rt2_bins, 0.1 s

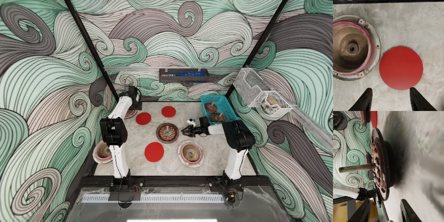R 345 -81 55, 3 95 -32, -1 -32 -95, 40. L 515 309 157, 41 7 -91, 4 -100 -6, 56. Camera -55 60 795, 65 0 -76, 0 -100 0

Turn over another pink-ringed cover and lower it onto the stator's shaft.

0 128 128 128 128 128 128 143 134 137 126 127 125 132 95
